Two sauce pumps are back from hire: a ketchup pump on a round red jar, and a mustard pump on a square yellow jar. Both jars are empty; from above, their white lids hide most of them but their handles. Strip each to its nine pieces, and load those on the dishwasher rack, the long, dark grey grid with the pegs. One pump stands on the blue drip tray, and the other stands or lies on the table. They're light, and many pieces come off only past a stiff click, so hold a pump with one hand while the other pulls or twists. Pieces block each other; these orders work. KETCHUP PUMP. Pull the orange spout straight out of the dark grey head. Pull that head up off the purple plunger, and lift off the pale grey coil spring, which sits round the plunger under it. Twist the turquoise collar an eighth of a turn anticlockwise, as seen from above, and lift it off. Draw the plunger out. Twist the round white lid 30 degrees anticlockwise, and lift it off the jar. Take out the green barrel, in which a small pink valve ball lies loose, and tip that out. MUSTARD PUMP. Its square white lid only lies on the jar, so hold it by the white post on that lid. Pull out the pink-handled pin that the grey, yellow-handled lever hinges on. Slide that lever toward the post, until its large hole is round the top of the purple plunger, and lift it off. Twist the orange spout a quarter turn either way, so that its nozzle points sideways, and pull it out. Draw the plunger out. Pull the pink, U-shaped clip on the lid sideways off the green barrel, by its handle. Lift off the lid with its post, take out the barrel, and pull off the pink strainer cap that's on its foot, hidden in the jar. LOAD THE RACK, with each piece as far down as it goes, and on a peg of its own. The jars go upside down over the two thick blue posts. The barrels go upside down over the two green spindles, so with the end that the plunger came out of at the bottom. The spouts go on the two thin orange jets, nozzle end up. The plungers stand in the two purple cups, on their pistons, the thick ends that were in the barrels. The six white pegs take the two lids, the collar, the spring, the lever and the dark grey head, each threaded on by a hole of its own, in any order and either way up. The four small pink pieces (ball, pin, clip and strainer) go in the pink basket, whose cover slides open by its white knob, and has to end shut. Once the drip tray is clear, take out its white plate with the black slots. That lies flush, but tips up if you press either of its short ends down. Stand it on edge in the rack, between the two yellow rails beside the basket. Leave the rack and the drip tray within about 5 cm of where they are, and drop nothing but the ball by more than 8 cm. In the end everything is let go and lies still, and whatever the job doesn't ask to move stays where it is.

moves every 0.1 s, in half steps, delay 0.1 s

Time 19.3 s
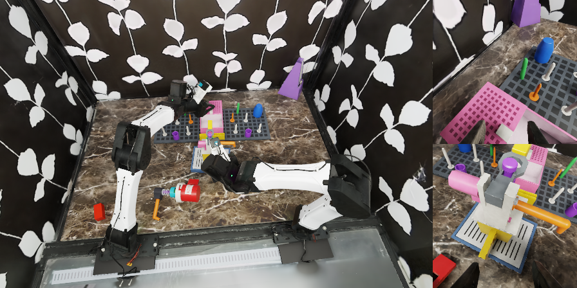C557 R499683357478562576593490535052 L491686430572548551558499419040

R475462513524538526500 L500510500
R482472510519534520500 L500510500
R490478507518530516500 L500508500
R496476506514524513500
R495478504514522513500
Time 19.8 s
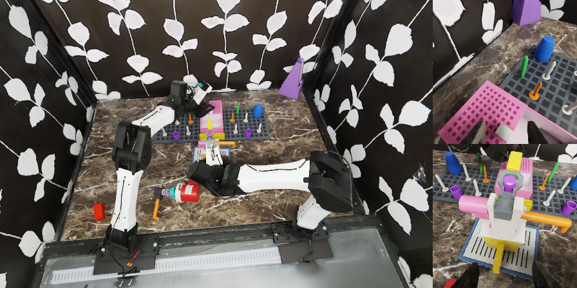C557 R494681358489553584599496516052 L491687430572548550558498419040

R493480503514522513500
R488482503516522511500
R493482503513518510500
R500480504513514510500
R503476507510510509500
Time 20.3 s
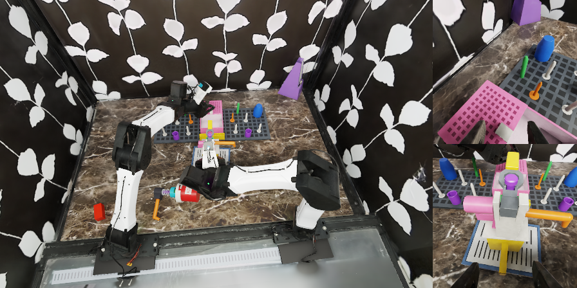C557 R491682357494550586600498508052 L491687430572548550558498419040

R501476506510508509500
R500478504509506507500
R498476505510506509500
R498480505509504507500
R497484503507504506500
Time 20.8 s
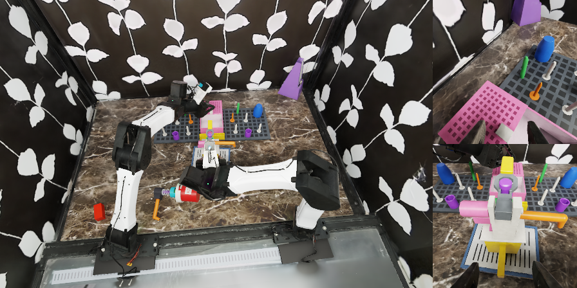C557 R492681358496548587600499505052 L491687430572548551558498419040

R496488502505502507500
R496492502
R496496502
hold
hold
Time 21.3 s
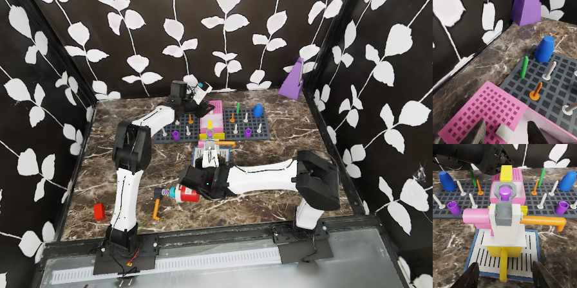C557 R492679358497545589600501503052 L491687430572548551558498419040

hold
hold
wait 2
R502506510
R501512522497502499500
R501520537497504497500
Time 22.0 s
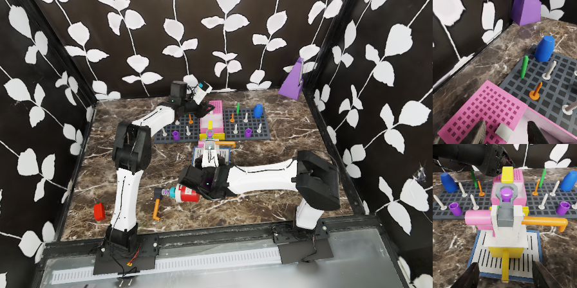C557 R491678359496545589600503503052 L491688430572548551558498419040

R499528544496504495500
R492534543496502495500
R486534534494500496500
R485526522494498496500
R486520519495496498500
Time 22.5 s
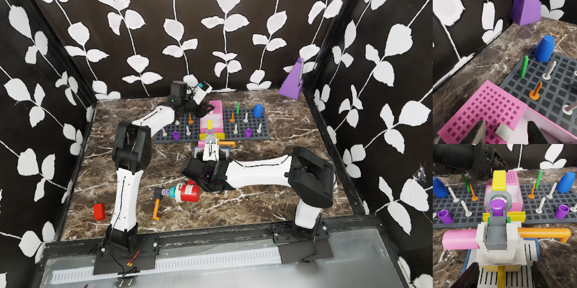C557 R493681366500545590600502499052 L491688430572548551558498419040

R485518520
R487520521
R487524521
R488526518494498496500
R489526516494498496500
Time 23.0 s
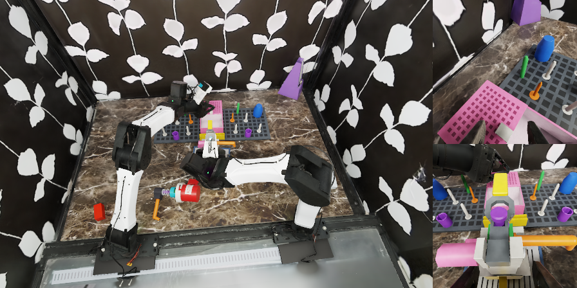C557 R492682369500545589600503498052 L491688430572548551558498419040

R489524516495496498500
R488518512
R489516509
R491518504497496497500
R493520503496498495500
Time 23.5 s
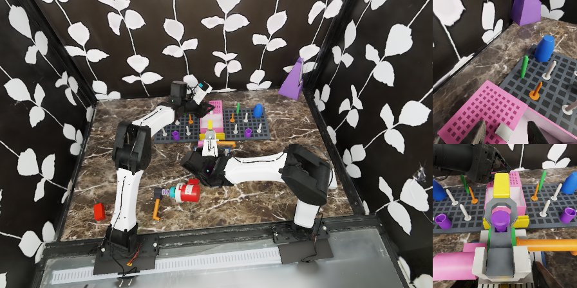C557 R492682371500545589600503498052 L491688430572548551558498419040

R494520502496498495500
R494520502496498495500
R494516502497498497500
R494508502
R496502502
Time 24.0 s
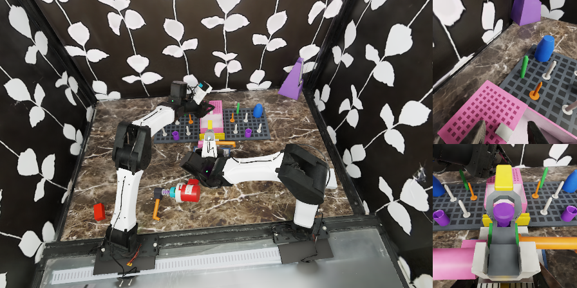C557 R491685371500546589600501499052 L491688430572548551558498419040

R496498502
R496498502
R499498503
hold
hold
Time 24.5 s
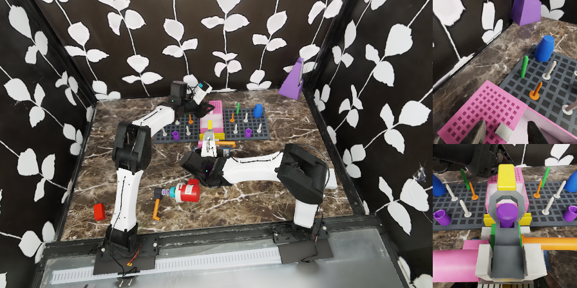C557 R491685371500546589600502500052 L491688430572548551558498419040

hold
hold
R502500499499500498460
R501500497499500498460
R502500499499500498468
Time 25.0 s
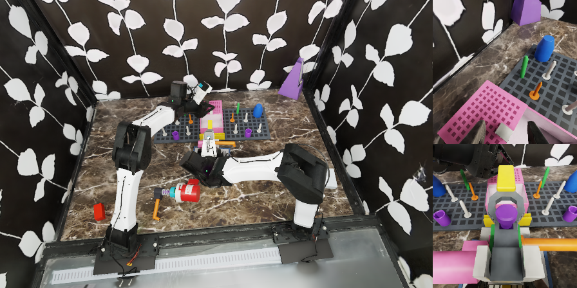C557 R491685372500546589600502499032 L491688430572548551558498419040

R499500498499500498471
R499500498500500500471
R499500498500500500471
R500498500
R502494499
R502486499
R502478499
R502458499
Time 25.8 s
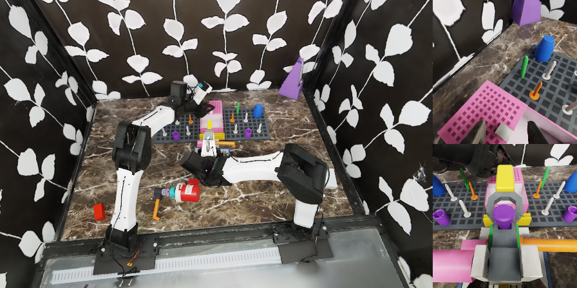C557 R491685371500547588600501500031 L491688430572548551558498419040

R502438499
R503412501
R505388502505502507490
R507372501506502508490
R511370500508502508490
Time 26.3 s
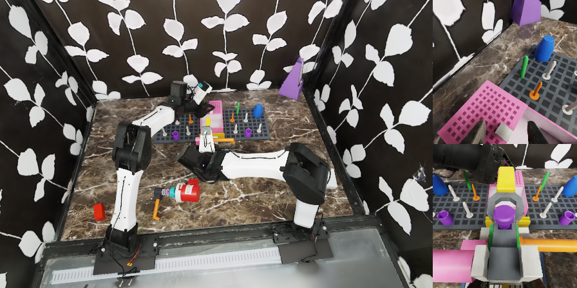C557 R490679371501550587600497501031 L491688430572548551558498419040

R513392499507504506490
R516416497506504504490
R519444498505504502490
R519456498506504504490
R515460500507504506490
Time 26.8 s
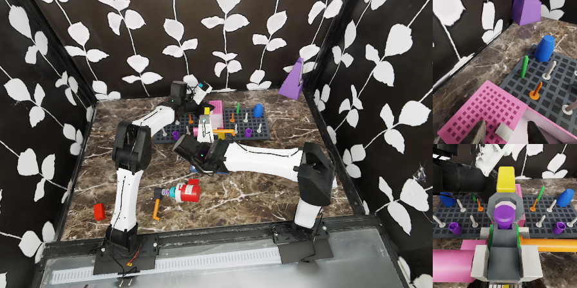C557 R489665371500550587600498501031 L491688430572548551558498419040

R512456502508504509490
R508454503509504511490
R508454503509504511490
R505458502509504511490
R503468503508504508490
